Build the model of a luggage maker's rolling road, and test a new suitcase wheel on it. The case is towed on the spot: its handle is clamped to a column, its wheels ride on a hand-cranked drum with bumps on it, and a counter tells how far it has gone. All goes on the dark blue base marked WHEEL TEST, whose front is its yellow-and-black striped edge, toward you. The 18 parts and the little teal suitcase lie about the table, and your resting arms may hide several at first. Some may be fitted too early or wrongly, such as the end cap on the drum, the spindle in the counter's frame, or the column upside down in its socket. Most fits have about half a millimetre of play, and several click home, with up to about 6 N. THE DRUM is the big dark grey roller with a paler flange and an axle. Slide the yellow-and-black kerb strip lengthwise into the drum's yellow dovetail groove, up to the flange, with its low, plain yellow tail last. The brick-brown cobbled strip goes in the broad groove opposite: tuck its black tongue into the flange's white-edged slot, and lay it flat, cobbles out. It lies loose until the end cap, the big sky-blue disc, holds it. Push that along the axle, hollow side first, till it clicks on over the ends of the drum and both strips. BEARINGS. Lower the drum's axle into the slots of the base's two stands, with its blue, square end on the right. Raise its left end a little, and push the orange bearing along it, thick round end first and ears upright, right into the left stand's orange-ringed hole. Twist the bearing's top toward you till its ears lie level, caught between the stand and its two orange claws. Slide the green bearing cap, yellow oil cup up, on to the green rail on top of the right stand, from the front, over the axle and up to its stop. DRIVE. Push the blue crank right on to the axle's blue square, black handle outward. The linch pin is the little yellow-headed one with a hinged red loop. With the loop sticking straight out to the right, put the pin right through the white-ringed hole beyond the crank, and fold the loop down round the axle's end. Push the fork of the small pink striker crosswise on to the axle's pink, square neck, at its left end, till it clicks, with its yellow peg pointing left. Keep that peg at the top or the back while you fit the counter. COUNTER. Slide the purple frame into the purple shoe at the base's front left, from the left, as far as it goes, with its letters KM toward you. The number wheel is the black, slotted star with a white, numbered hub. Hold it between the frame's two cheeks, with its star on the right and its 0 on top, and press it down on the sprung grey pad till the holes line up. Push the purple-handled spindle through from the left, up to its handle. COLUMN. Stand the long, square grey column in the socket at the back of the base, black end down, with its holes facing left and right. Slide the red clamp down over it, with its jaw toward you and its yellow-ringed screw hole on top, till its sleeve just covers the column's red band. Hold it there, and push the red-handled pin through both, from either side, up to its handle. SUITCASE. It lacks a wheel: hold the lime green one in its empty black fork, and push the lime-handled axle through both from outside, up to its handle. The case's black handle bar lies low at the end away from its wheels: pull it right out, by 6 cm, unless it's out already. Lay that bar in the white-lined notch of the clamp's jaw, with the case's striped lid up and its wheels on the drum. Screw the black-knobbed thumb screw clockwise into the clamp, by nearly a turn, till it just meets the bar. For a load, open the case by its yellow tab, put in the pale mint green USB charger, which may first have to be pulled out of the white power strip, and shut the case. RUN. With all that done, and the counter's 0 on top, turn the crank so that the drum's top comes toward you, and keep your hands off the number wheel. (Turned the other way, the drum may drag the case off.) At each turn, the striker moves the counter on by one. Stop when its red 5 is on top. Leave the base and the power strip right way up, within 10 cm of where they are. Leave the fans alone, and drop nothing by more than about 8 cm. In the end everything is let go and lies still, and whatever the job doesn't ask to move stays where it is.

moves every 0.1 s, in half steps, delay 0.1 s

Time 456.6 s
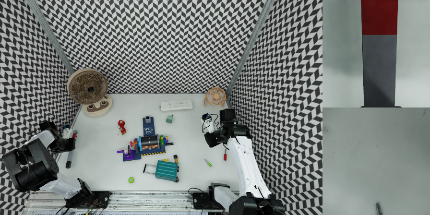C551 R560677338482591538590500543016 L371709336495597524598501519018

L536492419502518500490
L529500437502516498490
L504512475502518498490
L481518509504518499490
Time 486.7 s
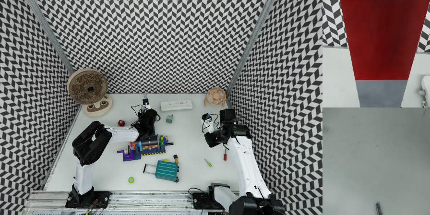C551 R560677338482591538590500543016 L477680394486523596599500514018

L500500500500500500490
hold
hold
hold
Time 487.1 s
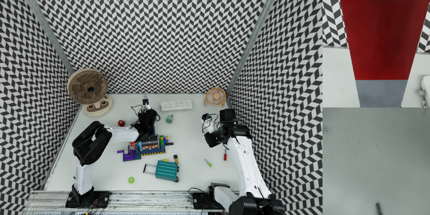C551 R560677338482591538590500543016 L477680394486523596599500514018

L500500498
L500496498
L501498496498500500490
L501500494496502501490
L501504496
L501506496
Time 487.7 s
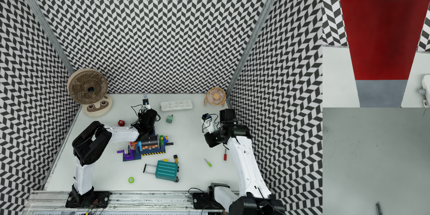C551 R560677338482591538590500543016 L477680394486524596599500514018

L501512496
L501518494
L501520496
L501524496
L501530496
L501534496
L501540496
L501546494
L501546496
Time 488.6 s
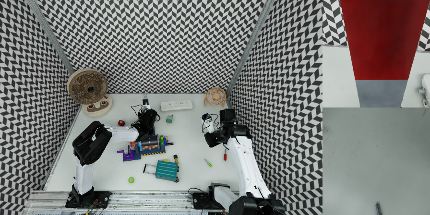C551 R560677338482591538590500543016 L477681394486524596599500514018

L501544496
L501540494
L501538494
L501538494
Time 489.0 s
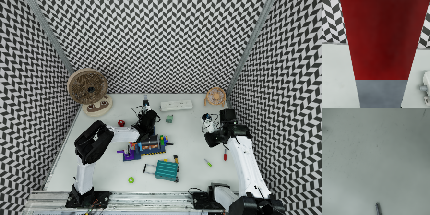C551 R560677338482591538590500543016 L477684394486524596599500514018

L501536494
L501534494
L501530494
L501530494
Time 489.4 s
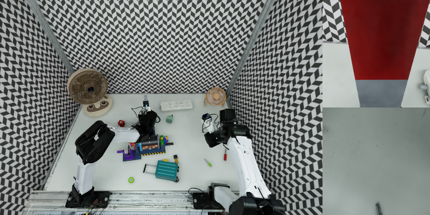C551 R560677338482591538590500543016 L477685394486524596599500514018

L501526496
L501518496
L501512496
L501508496
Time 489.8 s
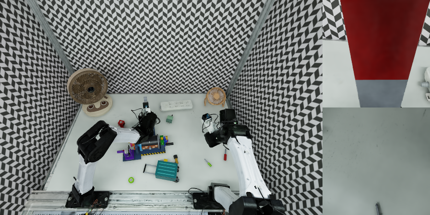C551 R560677338482591538590500543016 L477687394486524596599499514018

L501508496
L502508498
L500508498
L500508498
L500508498
L500508498
L498508498
L498508498
L498508498
L500506498
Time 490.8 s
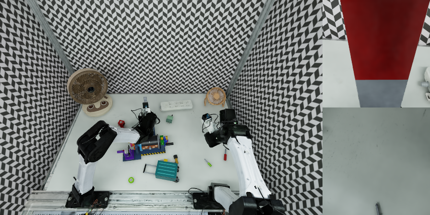C551 R560677338482591538590500543016 L477688394487524596599499514018

L498504498
L498504498
L498504498
L498504498
L498504498
L498504498
L498504498
R516512500502510502514 L498502500500500502520
R532524499507518503514 L500500500500500500520
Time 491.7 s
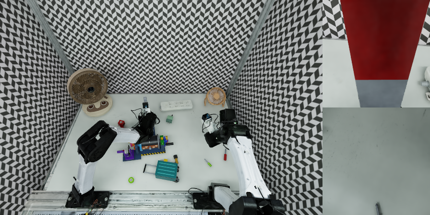C551 R560677338482591538590500543019 L476688394487524596599499514020

R552542496510530502507 L503492483502500498515
R562548494515536504500 L510474470507500493500
R543530503513526504500 L512464476511500490500
R543528505517526503500 L507442469507502495522
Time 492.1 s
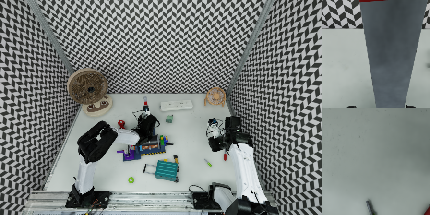C551 R568684335488590542596499529029 L475695390486530594599507513037

R548532507519528505500 L497422468506504497522
R540532500517526503500 L494418475507502495511
R544534497517528503500 L482424489502506500500
R548534499521530503500 L470442501493510509500
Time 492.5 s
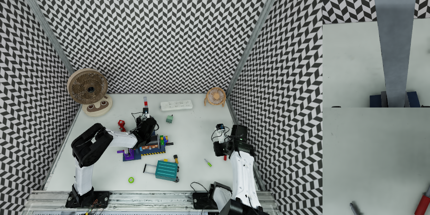C551 R575691333494588548599499514029 L474692384486533594599511510058

R540528498516526501500 L472456502493510509500
R543532491518528501500 L464456504490512512500
R547532493520530499500 L462458502486516514500
R539528492518524499500 L474458500489514510500
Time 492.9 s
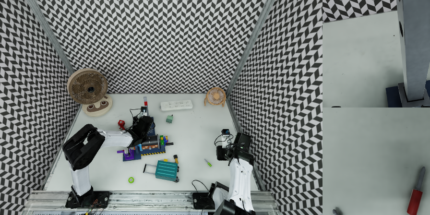C551 R582697330501585553600499499029 L468692383487541590597523504058

R539532488518526499500 L469456497487516510500
R543534487522528499500 L466462489483520511500
R537528488518524499500 L472464492489516506500
R531524489516522498500 L468466491487518506500
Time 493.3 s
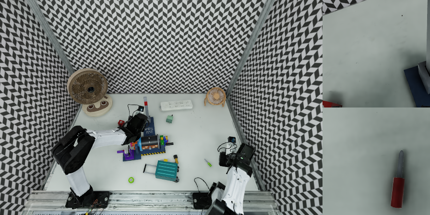C551 R588705325511582557598500482029 L461692381488551585594533494058

R529518493517520495500 L468472489481522507500
R522512497516514496500 L457480482475526508500
R516506501510510498500 L455480483473528508500
R508492511508502499500 L460486480470530505500
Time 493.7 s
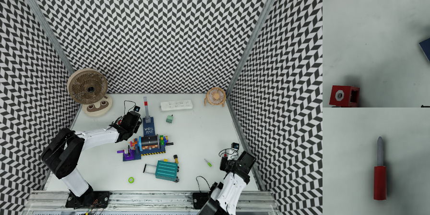C551 R592709322518579559596499472029 L453694377490563577590538481058

R506492511508502499500 L466492479468532503500
R503494508506500501500 L471494480467534499500
R503496508 L475488486469534495500
R501498506 L483480495472536490500
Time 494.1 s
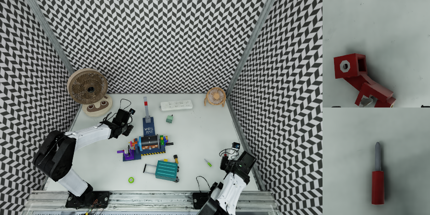C551 R593709323519577561596499472029 L443700371493580560585536461058

R501498504 L488476500474536486500
L490478502473536484500
L492486501473534482500
L501490504481528485500
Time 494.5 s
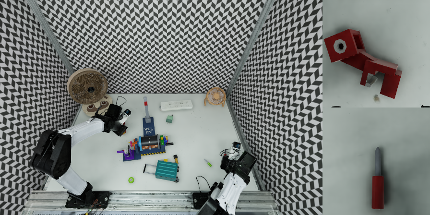C551 R593708324518576562596500472029 L436701369502590543579524444058

L505492505483526484500
L506488511487524484500
L503482520491520483500
L501482522496518484500
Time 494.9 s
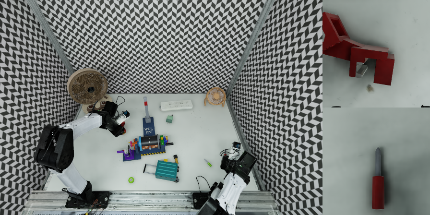C551 R593708324518576562596500472029 L434705367510596527574511434058

L505482519496516486500
L505482521496516488500
L504484524496514488500
L502482526498512488500
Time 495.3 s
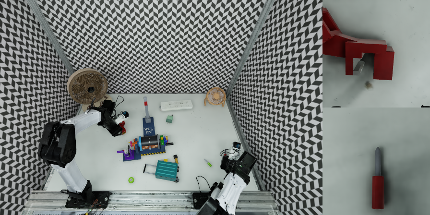C551 R593708324518576562596500472029 L432707366514597517570503428058

L504480524502508490500
L508476523509506491500
L512472524511504492500
L513472528513504492500
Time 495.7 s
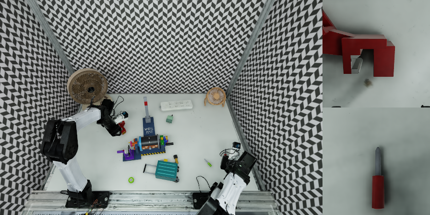C551 R593708324518576562596500472029 L431708366516598512567498426058

L511472529513502492500
L511472531513502492500
L511474529513500492500
L507480521511500494500
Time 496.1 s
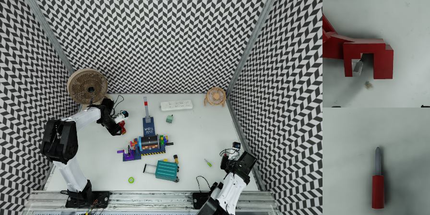C551 R593708324518576562596500472029 L432706367518598513566498425058

L502488514508500497500
L500490510
L499490506
L499490506
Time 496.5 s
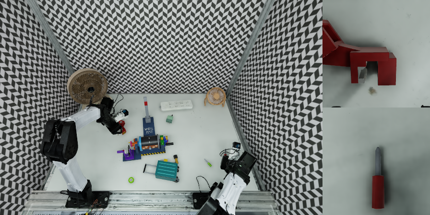C551 R593708324518576562596500472029 L433705369519597515566499425058

L501492504
L500492502
L500494502
hold
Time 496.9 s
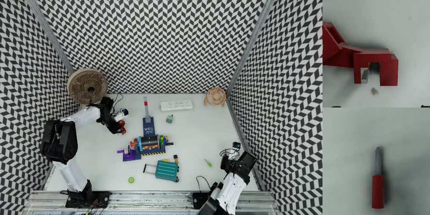C551 R593708324518576562596500472029 L433705369520597517566500425058

hold
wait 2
L504520501
L509534505
L513542504
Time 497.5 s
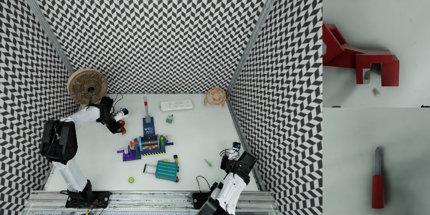C551 R593708324518576562596500472029 L433704370520596518566501425058

L510554500
L509562493490500502500
L508564489488500502500
L508560487490500502500
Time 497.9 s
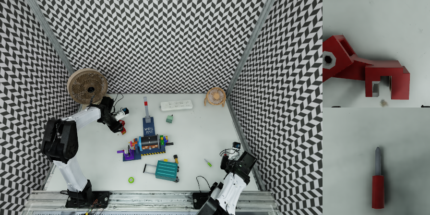C551 R593708324518576562596500472029 L433706373520596521566503425058

L510552486490500502500
L510552486490500502500
L510554486490500502500
L510556484488500502500
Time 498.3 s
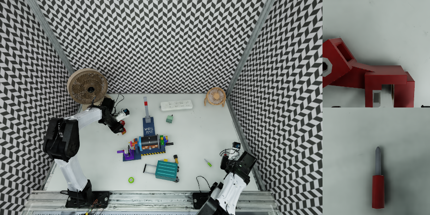C551 R593708324518576562596500472029 L434709374520596522566503425058

L509552482488498502500
L507546483488498502500
L507540481490498502500
L505538479488500502500
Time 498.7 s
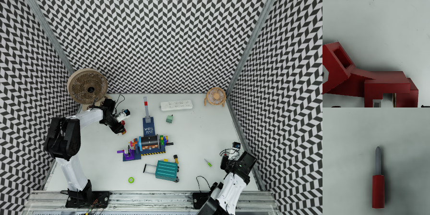C551 R593708324518576562596500472029 L434711374520595522566503425058

L505538479488500502500
L505538479488500502500
L505534479490500502500
L504522485492500501500
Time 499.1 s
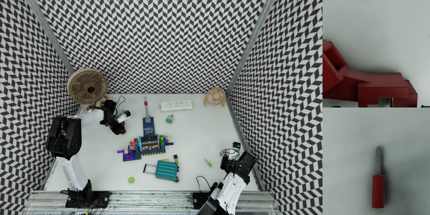C551 R593708324518576562596500472029 L434714373520596519566501425058

L501508496
hold
L499498504
L499498504
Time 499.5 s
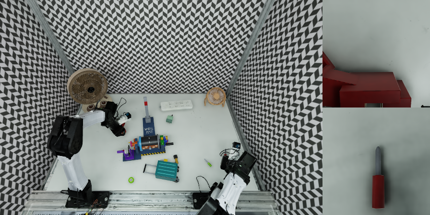C551 R593708324518576562596500472029 L435716371520597516566499425058

L499498504
L498496502
L499496504
L499496504
L499496504
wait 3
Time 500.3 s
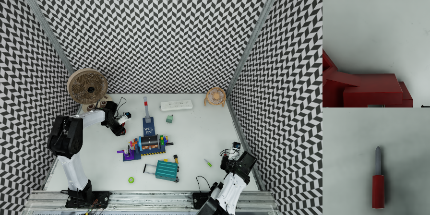C551 R593708324518576562596500472029 L435716372520597517566499425058

hold
L498500498500500502470
L500500498500500502470
L500500498500500502485
L500500498500500500488
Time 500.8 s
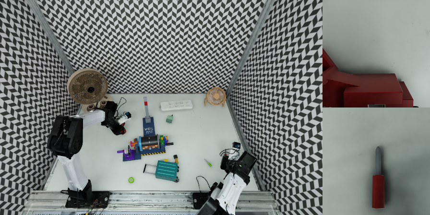C551 R593708324518576562596500472029 L435716372520597517566500425041

L500500498500500500488
L500500498500500500488
R502516512500504500500
R501530520
R504532524502506500500
R511520529505506495500
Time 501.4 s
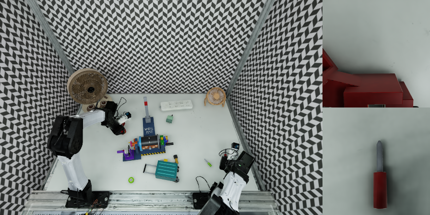C551 R592713324516579559596502471029 L435716372520597517566500425041

R519506533511506492500
R520500535513504490500
R517500532511502492500
R514496528511502492500
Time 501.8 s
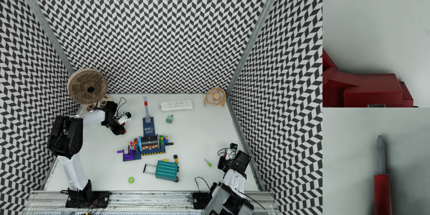C551 R592718326517580558595502469029 L435716372520597517566500425041

R512494526509500493500
R510498527509500493500
R508502525507500495500
R507500521507500495500
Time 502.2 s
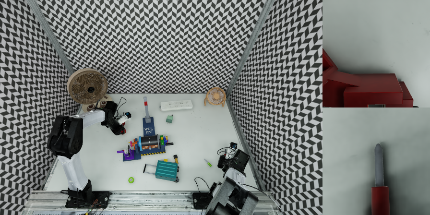C551 R594719328519579559595501469029 L435716372520597517566500425041

R506496515505500495500
R502496510
R499496508
R499496508
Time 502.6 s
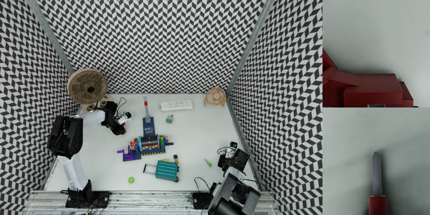C551 R594719329520578560595500468029 L435716372520597517566500425041

R499498506
R501498506
R501498504
R501498504
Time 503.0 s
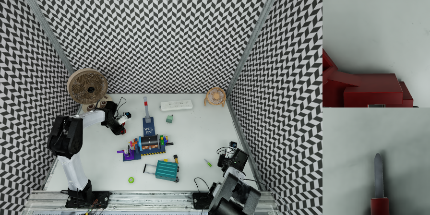C551 R594719330520577561595500469029 L435716372520597517566500425041

hold
hold
hold
hold
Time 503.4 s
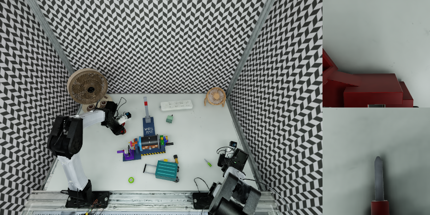C551 R594719330520577561595500469029 L435716372520596517566500425041

R500500500500500502470
R500500500500500502470
R500500500500500500488
R500500500500500500488
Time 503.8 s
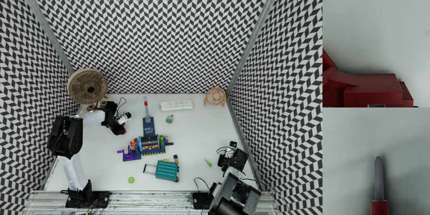C551 R594719330520577561595500469013 L435716372520596517566500425041

R500500498500500500488
R499472504502496498490 L500476502502498500490
R498446510501494496490 L503454504502496498490
R495434535506480489490 L516442522510486488490
R493434558507468483490 L529434544519478477490
R482450566507460479490 L541430568527470467490
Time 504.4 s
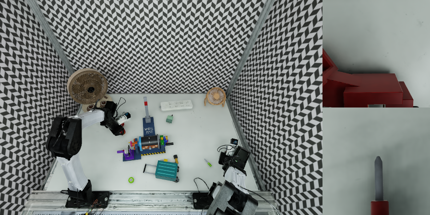C551 R595712333521574564596497472013 L435714370520597516569498427041

R477456570508456476490 L551428579532468459490
R478448578514454474490 L558426584533466454490
R481438588520452471490 L560420584535468450490
R480430592523452468490 L561416578534470446490
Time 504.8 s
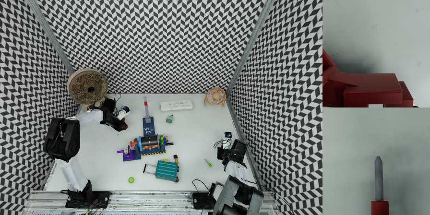C551 R591709342513572568599490492013 L439708377529592528579494439041

R474430593527452467490 L562410575534472444490
R468430592527452467490 L562402571532474442490
R466432590527452467490 L562392571533478442490
R461430589529454467490 L561384567533480440490
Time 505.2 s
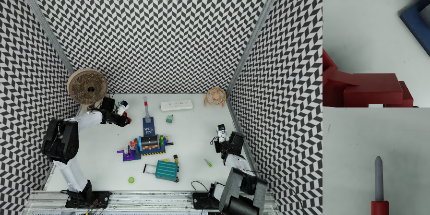C551 R586703353505565576596477513013 L445702383542581541586481452041

R459428589532454469490 L560378561533484438490
R453430586532454469490 L561372555531488437490
R450430585532454469490 L560364549530490435490
R444430582534454468490 L559358539528494435490
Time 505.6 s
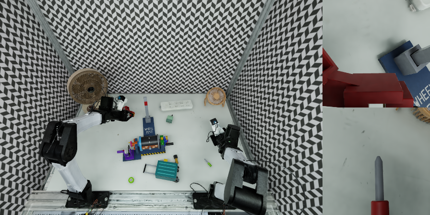C551 R579697365496557582588463530013 L451693389554566552584462460041

R441432578534456468490 L558352532528498435490
R437434575536456468490 L554346522528502435490
R434434573536458468490 L553342514528506435490
R432434571538458470490 L551340502526512435490
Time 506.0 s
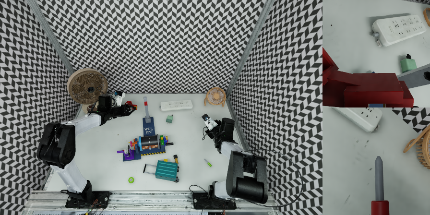C551 R570691375485549586574448543013 L457681392566547558573442464041

R430434568538460470490 L549338492526516435490
R449444550531470477490 L539364492525514452490
R447444547531470479490 L538366482525518454490
R442446545533470479490 L538362474525522454490
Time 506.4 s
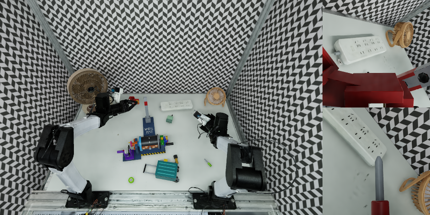C551 R561687383474541588559435548013 L461668391577527558555426462041

R448452541529474481490 L532376475524520460490
R441452539531472481490 L533370465524524460490
R439448540533472479490 L533364454522526460490
R445452537529474481490 L527376455523524464490
